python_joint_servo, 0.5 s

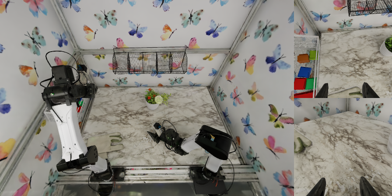R joints 55 104 27 60 3 0, 253 32 90, 61 74 -28, 77 -63 0, 53. L joints 15 88 129 -84 13 13, 324 355 430, 74 -2 -68, -6 -100 -3, 46. Camera -117 65 897, 63 -1 -78, -1 -100 0
right.servo_j([0.957, 1.808, 0.468, 1.047, 0.058, 0.007])
right.gripper.move(0.053)
left.servo_j([0.261, 1.543, 2.247, -1.469, 0.224, 0.232])
left.gripper.move(0.046)

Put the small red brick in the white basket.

right.gripper.move(0.054)
left.servo_j([0.203, 1.590, 2.354, -1.529, 0.168, 0.098])
